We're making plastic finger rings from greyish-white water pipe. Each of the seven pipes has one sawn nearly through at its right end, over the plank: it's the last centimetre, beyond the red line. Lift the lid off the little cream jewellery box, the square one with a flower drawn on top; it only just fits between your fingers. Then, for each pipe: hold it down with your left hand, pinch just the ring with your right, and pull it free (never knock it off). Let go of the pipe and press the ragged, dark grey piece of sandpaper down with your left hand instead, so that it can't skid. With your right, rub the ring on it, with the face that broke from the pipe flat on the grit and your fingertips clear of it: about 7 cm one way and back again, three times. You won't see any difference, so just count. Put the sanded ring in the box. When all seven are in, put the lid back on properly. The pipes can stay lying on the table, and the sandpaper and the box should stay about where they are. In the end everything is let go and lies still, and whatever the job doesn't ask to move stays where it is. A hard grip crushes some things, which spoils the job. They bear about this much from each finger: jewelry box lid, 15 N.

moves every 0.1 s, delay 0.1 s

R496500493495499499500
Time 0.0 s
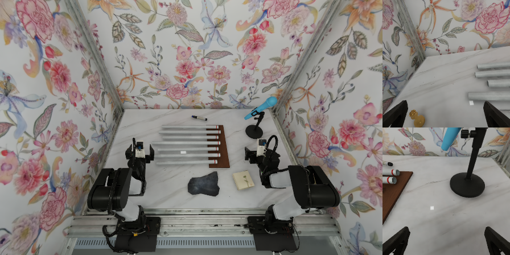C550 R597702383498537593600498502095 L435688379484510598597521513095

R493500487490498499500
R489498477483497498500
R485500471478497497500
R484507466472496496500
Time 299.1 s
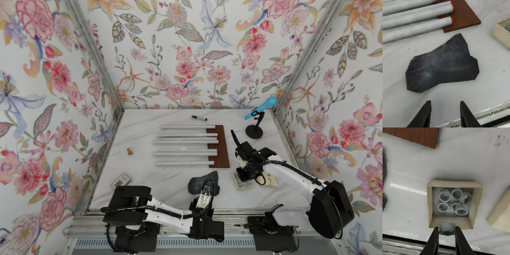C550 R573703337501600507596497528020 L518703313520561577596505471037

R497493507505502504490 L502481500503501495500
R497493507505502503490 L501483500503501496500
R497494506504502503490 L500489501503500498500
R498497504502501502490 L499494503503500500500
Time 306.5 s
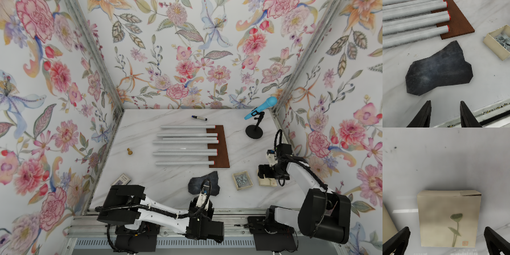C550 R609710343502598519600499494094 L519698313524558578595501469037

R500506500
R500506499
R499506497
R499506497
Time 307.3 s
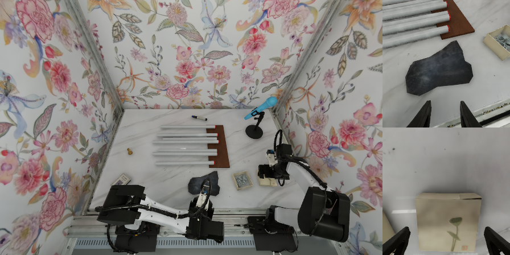C550 R609711344502598520600499495094 L519698313524558578595501469037

hold
hold
hold
hold
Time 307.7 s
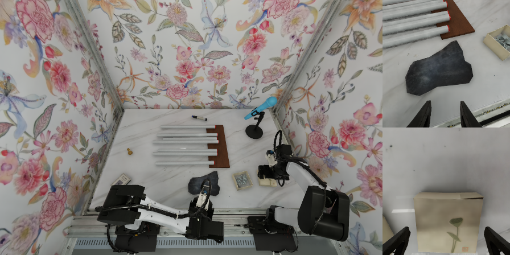C550 R609712343502598519600499495094 L519698313524558578595501469037

R499503499
R499505499
R499507500
R500507501
R500508502
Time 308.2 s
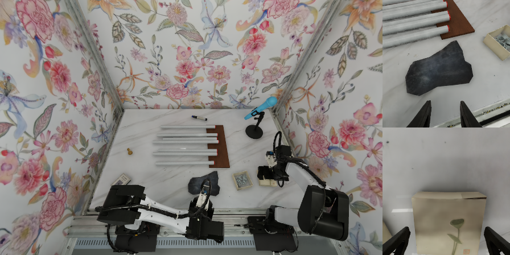C550 R609714343502598518600499495094 L519698313524558578595501469037

R500509502
R500509502
R500509503
R500506503
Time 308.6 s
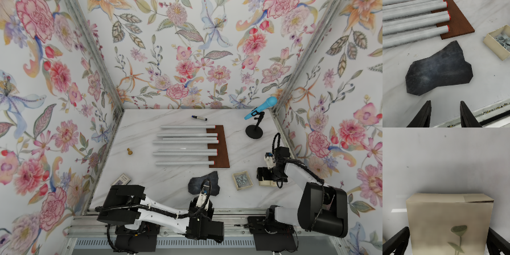C550 R609717342501598518600499495094 L519698313524558578595501469037

R500502503
R500500503501500500495
R500499502501500500495
R500499502501500500495
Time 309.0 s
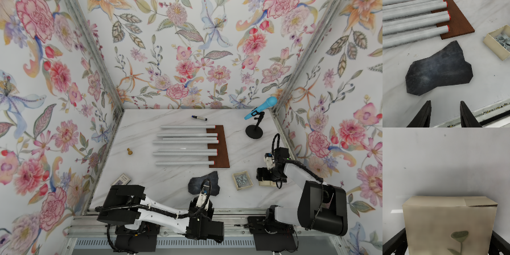C550 R609718343502598518600499495091 L519698313524558578595501469037

R500499501500500500495
R500499501500500500495
hold
hold
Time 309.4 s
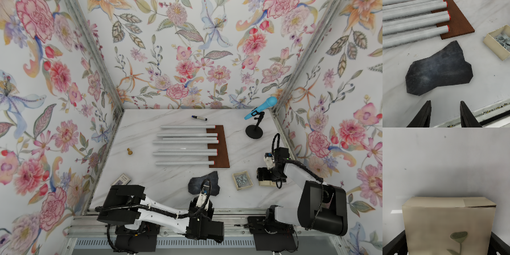C550 R609718343502598518600499495087 L519698313524558578595501469037

hold
R500495501
R500492501
R500481501
R500472501501499500500
R499460502501498500500
R498455499501497500500
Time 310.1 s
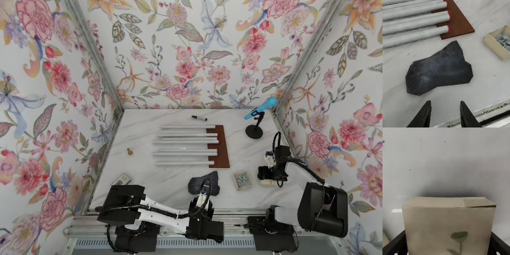C550 R609714344501598519600499495087 L519698313524558578595501469037

R488459495499495500500
R478466490498493500500
R465478487497490500500
R459486486497490500500
